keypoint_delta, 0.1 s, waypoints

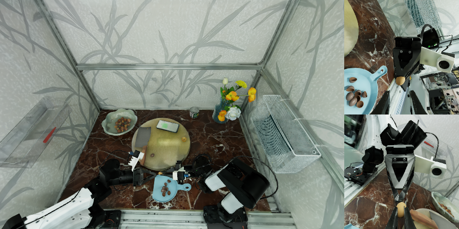R -57 706 261, -100 -4 -8, -5 -48 87, 11. L -105 698 251, 96 22 16, 27 -84 -47, 28. Camera 888, -2 75 67, 100 2 0

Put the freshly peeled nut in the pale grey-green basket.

R500501500500493510501504490 L511501505498506501500499496
